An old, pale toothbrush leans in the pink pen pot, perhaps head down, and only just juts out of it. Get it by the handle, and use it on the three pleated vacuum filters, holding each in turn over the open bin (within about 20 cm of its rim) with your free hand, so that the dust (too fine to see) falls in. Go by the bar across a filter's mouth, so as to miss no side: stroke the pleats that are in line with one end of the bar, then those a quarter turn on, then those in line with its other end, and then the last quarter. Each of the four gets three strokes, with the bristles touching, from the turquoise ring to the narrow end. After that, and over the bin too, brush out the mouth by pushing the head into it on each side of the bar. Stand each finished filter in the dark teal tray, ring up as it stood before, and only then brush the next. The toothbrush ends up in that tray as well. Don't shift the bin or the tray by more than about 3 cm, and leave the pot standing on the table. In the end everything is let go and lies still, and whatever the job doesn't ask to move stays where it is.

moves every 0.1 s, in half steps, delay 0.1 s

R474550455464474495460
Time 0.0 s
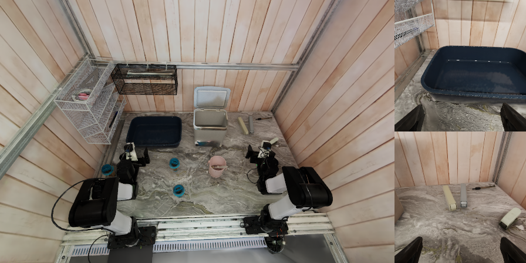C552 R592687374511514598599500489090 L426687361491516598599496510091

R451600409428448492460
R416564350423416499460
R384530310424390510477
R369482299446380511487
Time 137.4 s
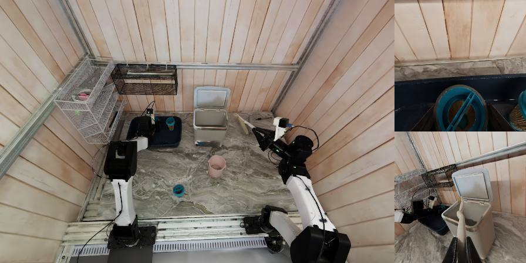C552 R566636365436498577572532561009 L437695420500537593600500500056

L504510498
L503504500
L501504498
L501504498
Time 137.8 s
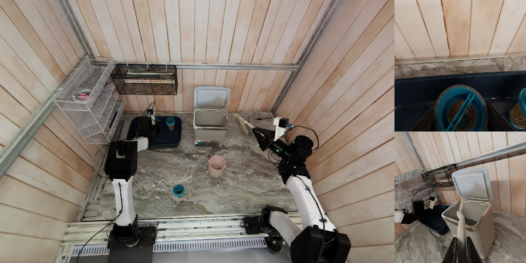C552 R566636365436499577572532561009 L438696419501537593600500499056

L500504497
L500504497
L500504497
L498504499
L498504499
L498504499
L500504500
L500504500
L498504499
L498504499
L500504500
L500504500
L498504499
L498504499497500500520
L498504499497500500521
L500504500497500500518
L499496502
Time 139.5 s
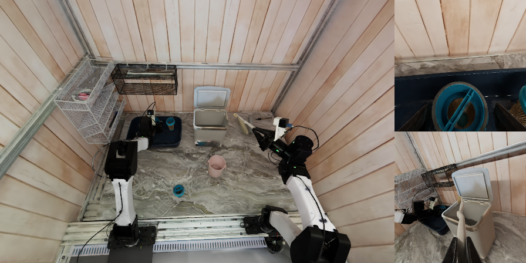C552 R566636365436499577572532561009 L438697419501539592600500499075

L498488503
L499484504
L499460482
L497436458
L507440399483518512500
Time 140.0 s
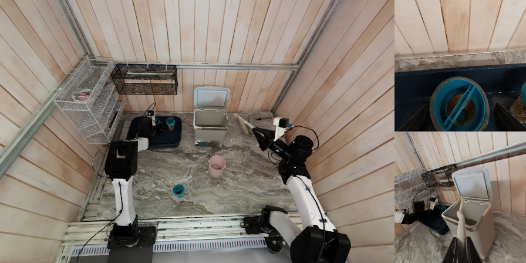C552 R566636365436499577572532561009 L438699418501540591600500499076

L517436359467536523500
L543440319452572533500
L561462289440598539500
L566476279445608529508
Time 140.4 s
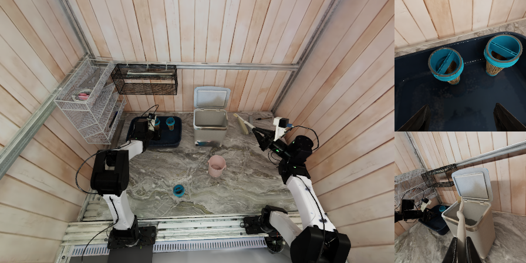C552 R566636365436499577572532561009 L441690397513556582597510477076

L571484272451612515508
L569482276462608501500
L568472280471604488500
L566466283480600480500
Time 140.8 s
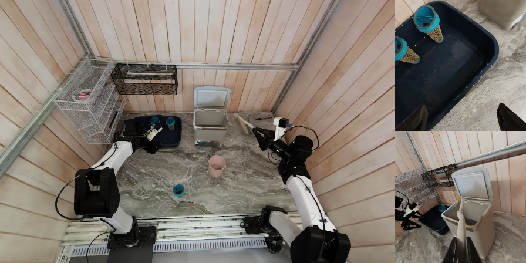C552 R566636365436499577572532561009 L448683369542573554572510431083

L564464285485596473500
L565464290493592467500
L566462296498586460500
L565460313509570449500
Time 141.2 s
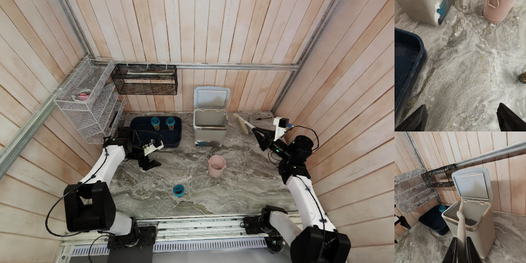C552 R566636365436499577572532561009 L454680343566571524534501406083

L563458332520554437500
L572482364523534440500
L581504398525520448500
L580526448514506468500
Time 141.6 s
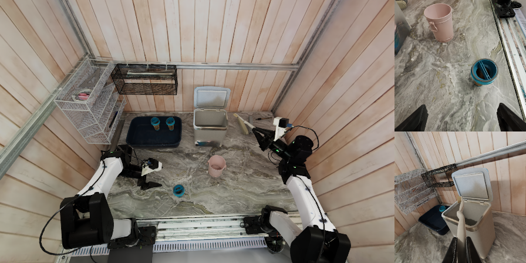C552 R566636365436499577572532561009 L462681319584553508508502400083

L573536493506496482500
L543520503495494491500
L517506491488496493500
L503492487489498494500
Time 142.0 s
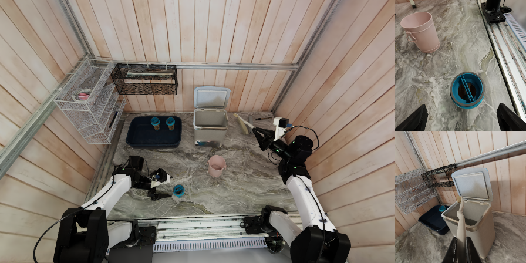C552 R566636365436499577572532561009 L472689313588547506503505400083

L502492484489500494500
L501492486489498494500
L501490486491498495500
L501490486491498495500
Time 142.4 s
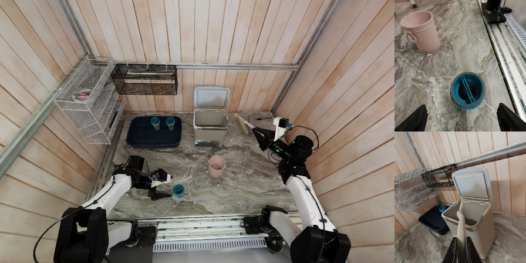C552 R566636365436499577572532561009 L472689313588547505504504400083

L501490486491500495500
L501490488494500495500
L502490491496500495500
L502490497
